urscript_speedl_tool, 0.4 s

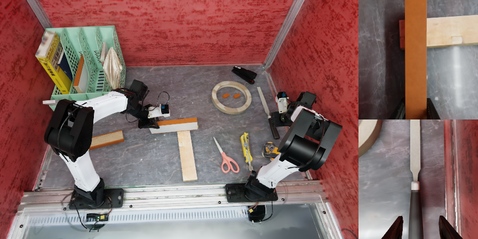R 469 780 497, 9 86 50, 99 -14 5, 42. L -92 775 462, 53 85 2, 4 -1 -100, 22. Camera 848, 1 85 53, 100 -1 0

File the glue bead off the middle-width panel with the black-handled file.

speedl(in_tool([-0.030, -0.009, 0.051, 0.00, 0.00, 0.00]), a=5) # right
rq_move(135) # right
speedl(in_tool([0.000, 0.000, 0.000, 0.00, 0.00, 0.00]), a=5) # left
rq_move(255) # left
